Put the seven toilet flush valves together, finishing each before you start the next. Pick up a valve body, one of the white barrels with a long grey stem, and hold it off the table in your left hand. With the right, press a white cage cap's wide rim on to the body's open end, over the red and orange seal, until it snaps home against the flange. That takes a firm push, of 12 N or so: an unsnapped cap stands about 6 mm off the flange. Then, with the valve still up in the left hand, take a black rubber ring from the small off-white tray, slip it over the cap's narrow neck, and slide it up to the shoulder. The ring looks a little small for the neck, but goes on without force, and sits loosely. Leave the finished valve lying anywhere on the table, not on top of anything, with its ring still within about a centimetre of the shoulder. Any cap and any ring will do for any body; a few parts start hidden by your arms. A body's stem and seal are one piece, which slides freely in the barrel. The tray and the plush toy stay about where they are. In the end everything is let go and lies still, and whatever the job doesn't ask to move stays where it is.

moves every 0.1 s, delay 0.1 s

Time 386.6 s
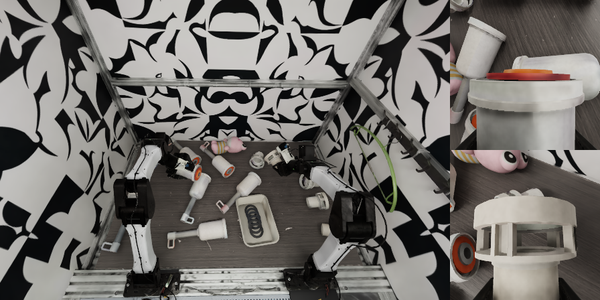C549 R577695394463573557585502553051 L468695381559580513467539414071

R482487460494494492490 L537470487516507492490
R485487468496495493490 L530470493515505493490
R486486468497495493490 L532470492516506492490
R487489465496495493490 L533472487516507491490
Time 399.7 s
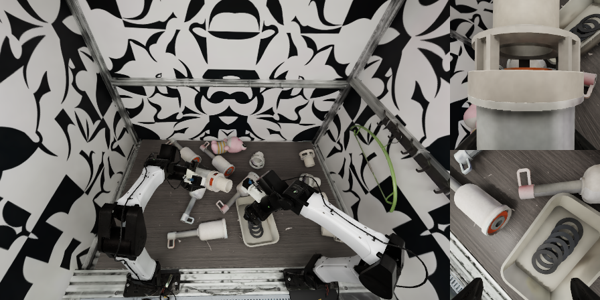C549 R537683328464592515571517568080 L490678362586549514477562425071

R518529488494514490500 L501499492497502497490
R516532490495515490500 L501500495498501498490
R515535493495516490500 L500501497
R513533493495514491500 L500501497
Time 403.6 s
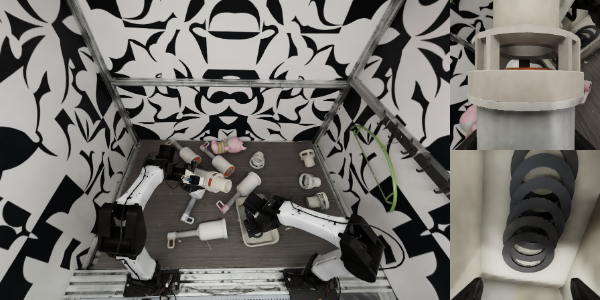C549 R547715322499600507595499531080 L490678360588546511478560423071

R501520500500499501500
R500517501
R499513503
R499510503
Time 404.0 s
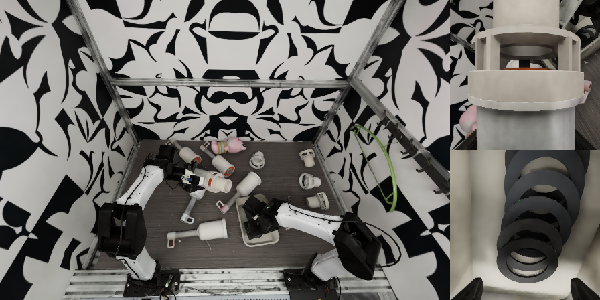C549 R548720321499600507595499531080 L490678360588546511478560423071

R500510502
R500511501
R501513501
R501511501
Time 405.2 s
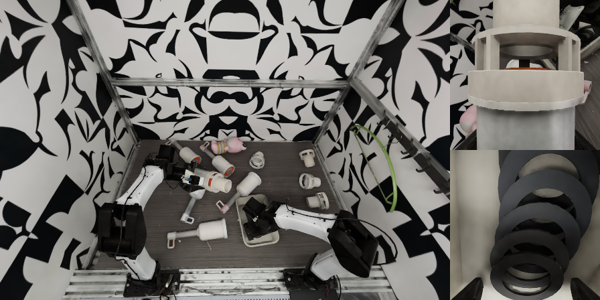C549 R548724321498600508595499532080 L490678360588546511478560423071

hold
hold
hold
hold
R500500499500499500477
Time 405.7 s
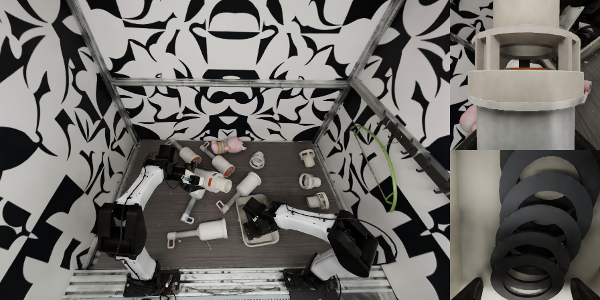C549 R547724322498600508595500532080 L490678360588546511478560423071

R500500500500499500477
R500500500500500500488
R500500500500500500494
R500500500500500500494
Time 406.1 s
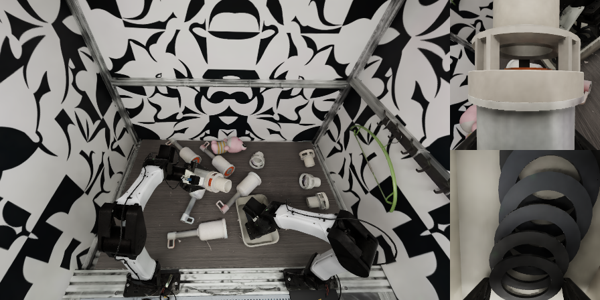C549 R548724322498600508595499532064 L490678360588546511478560423071

R500500500500500500494
R500482500500500500504
R500465500
R497447502505495504500
R493433505510491508500
R491430505514487510500
R489432505514484510500
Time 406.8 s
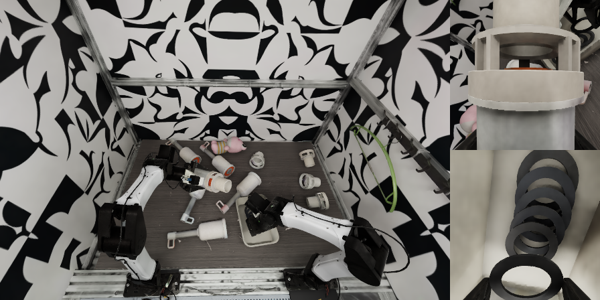C549 R546711323492599513593502536064 L490678360588546511478560423071

R486436506514483510500
R483437507515482510500
R479437508516481511500
R476436509517481511500
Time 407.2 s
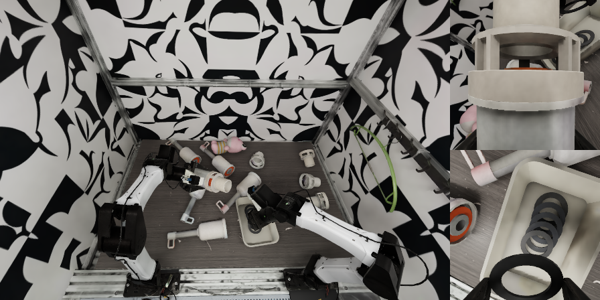C549 R542693326480595524587506549064 L490678360588546511478560423071

R473435510517481512500
R471435511517481513500
R468436513517480514500
R465437514518480514500
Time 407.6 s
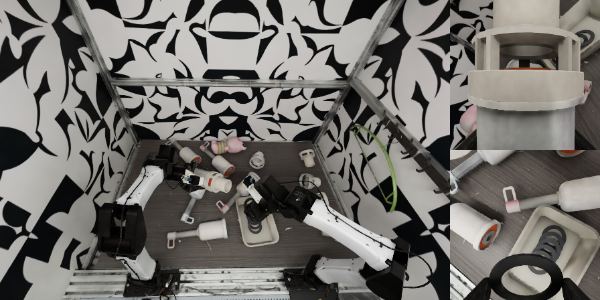C549 R535677331466588533577506564064 L490678360588546511478560423071

R463447517517482514500
R463458518515485512500
R467468516513488511500
R471471515511490510500
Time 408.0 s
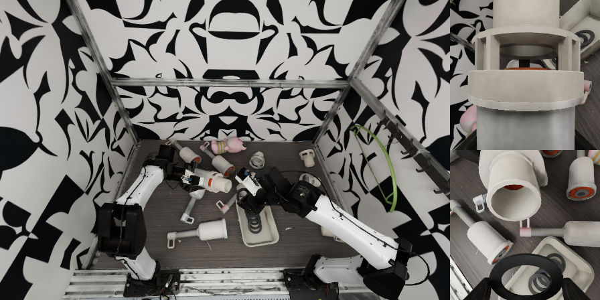C549 R526666335452580537565504576064 L490678360588546511478560423071

R478472511509493510500
R480474511509495509500
R481478511508496508500
R481481511507497508500
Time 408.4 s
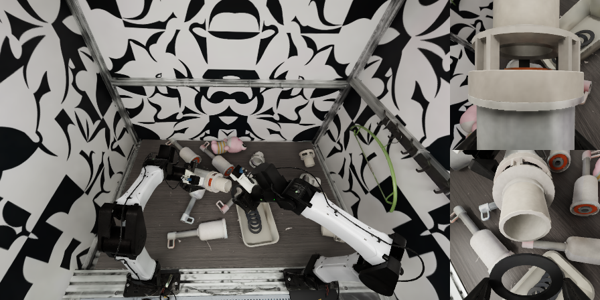C549 R521664337448577537560502580064 L490678360588546511478560423071

R482482511506497508500
R482481510506497508500
R483481510506497508500
R483481510506497508500
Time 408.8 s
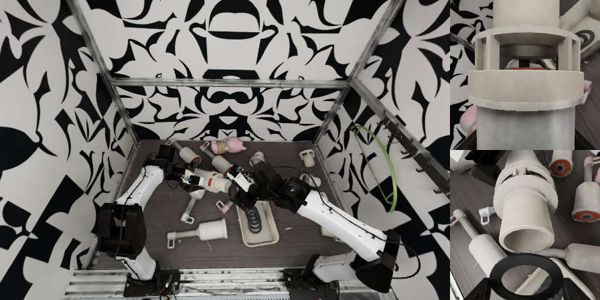C549 R518665339446576537558501582064 L490678360588546511478560423071

R485480509506498508500
R488479507506499507500
R490479506506499507500
R491479506505499506500
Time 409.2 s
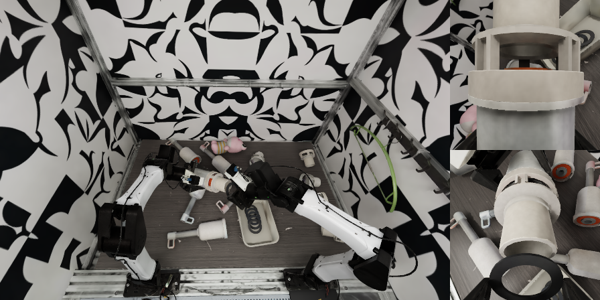C549 R517665340445575537557501582064 L490678360588546511478560423071

R491480505505499506500
R492480505505499506500
R493483504504499506500
R495488502503499504500
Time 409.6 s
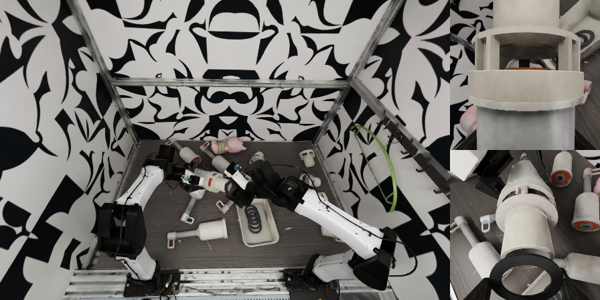C549 R515663341443572539556501583064 L490678360588546511478560423071

R497492500
R499495500
R500497499
hold
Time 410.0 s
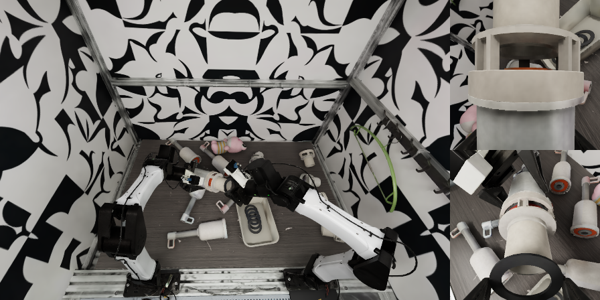C549 R514660341440570540556501583064 L490678360588546511478560423071

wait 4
R514497491498503498500
R526495483495505497500
R529495481495506496500
R534507480492509494500
R535524481489512490500
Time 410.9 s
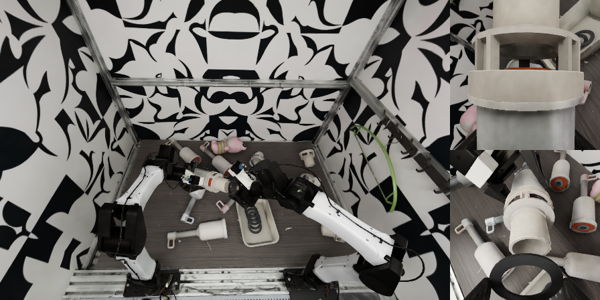C549 R519657338441570540557502582064 L490678360588546511478560423071

R536535482486514488500
R536548482484515486500
R536553482484516486500
R533551483485516486500
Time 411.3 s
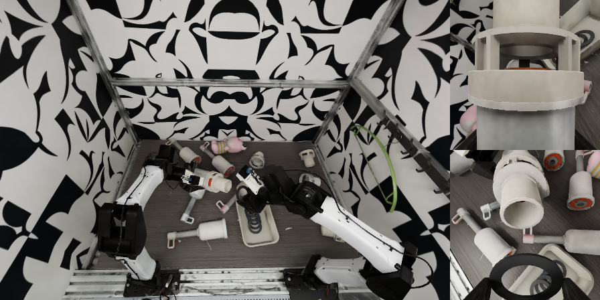C549 R527663333449577538565506576064 L490678360588546511478560423071

R532551484485516486500
R530550485486516487500
R529550485486516487500
R528551485486516487500
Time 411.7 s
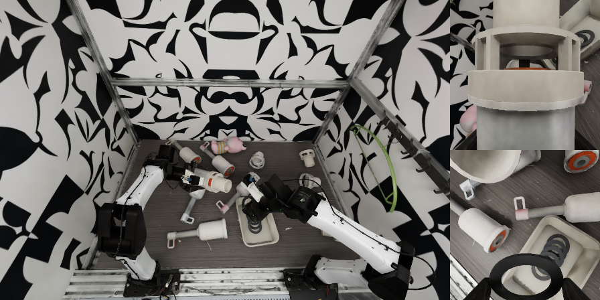C549 R534676329462586533575508566064 L490678360588546511478560423071

R527550486487516487500
R526550487487515487500
R525553487486515486500
R524555488486516485500
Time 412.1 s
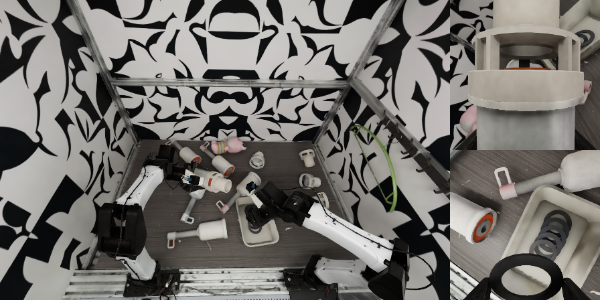C549 R539687326472592527583509555064 L490678360588546511478560423071

R524555489486515485500
R523555491487516485500
R520553492488516486500
R519551493489515487500
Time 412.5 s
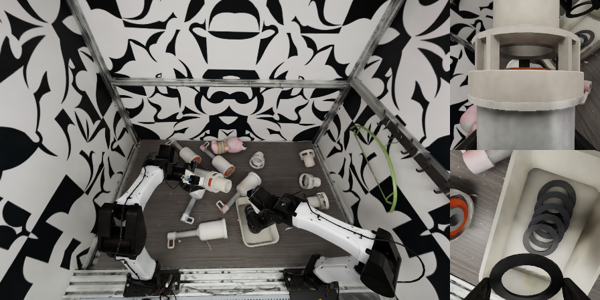C549 R543701323485597516589507544064 L490678360588546511478560423071

R517546494491512489500
R515539496494509491500
R514533497496507493500
R513528496496506493500
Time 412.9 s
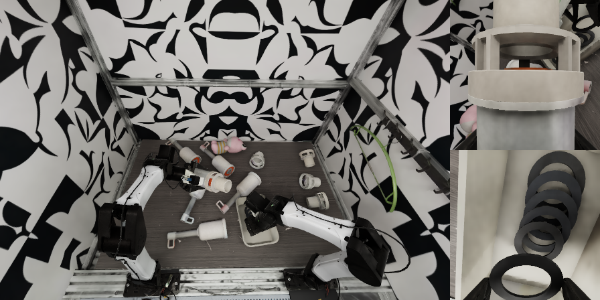C549 R544712323492599510593504536064 L490678360588546511478560423071

R514526496497505493500
R514524495497504493500
R515523494497504493500
R516521494497504493500
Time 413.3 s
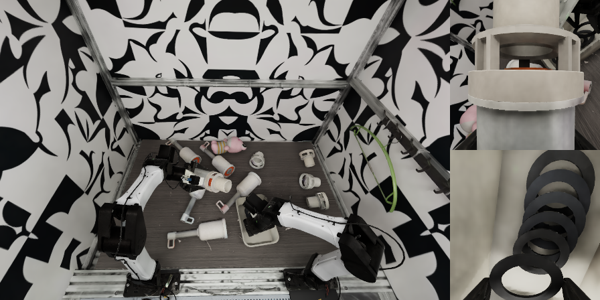C549 R544717323492599510594504535064 L490678360588546511478560423071

R516521494497503493500
R517522493497503493500
R517522493496503492500
R517519493496503492500
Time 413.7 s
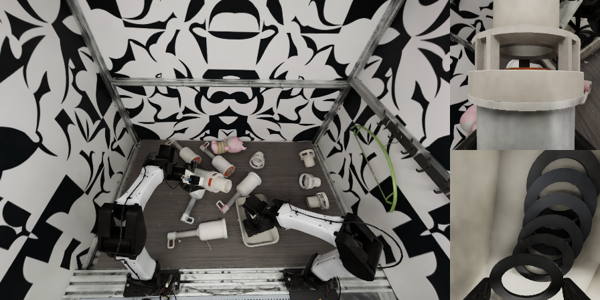C549 R543719323491599511594505534064 L490678360588546511478560423071

R517516493496503492500
R517514493497503493500
R518513492497503493500
R518513492496503492500
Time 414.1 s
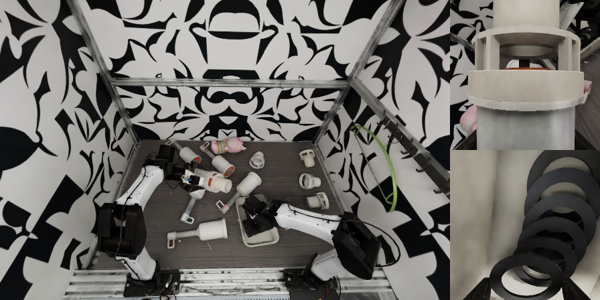C549 R543720323491599510594505534064 L490678360588546511478560423071

R518513492496503492500
R516511493497503493500
R514508493497502494500
R509504496498501496500
